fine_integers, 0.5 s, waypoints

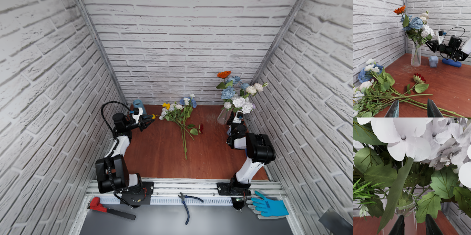R 467 -368 209, 97 -16 18, -17 -98 5, 20. L 339 219 295, 41 -91 0, -91 -41 2, 30. Camera -131 64 894, 63 0 -78, 1 -100 1
46699,-36848,20868,19105,-1071,22820,1992,33915,21907,29525,15263,-9571,14965,2963

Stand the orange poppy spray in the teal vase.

38705,-33072,22559,21127,-738,22211,1998,33909,21901,29548,15262,-9571,14962,3018
